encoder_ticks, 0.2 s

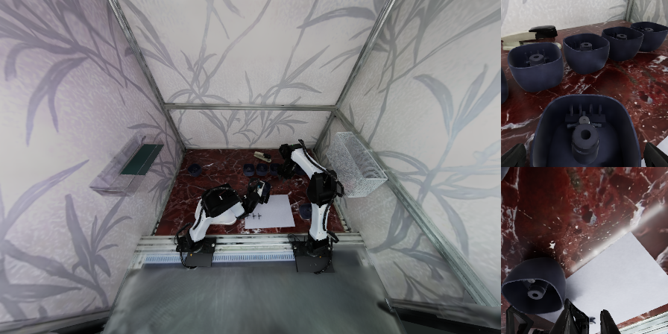R joints 17 120 108 -83 -7 57, 361 -169 130, -10 9 -99, -64 -77 -1, 22. L joints -55 122 43 62 -26 -8, 332 -49 57, 85 -45 -28, -47 -88 1, 93. Camera -140 32 867, 63 0 -78, 3 -100 2
2237,3415,3278,1107,1970,2694,22,1425,3440,2535,2749,1749,1958,93

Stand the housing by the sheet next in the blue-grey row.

2240,3423,3279,1106,1968,2703,22,1440,3477,2585,2717,1774,1971,93
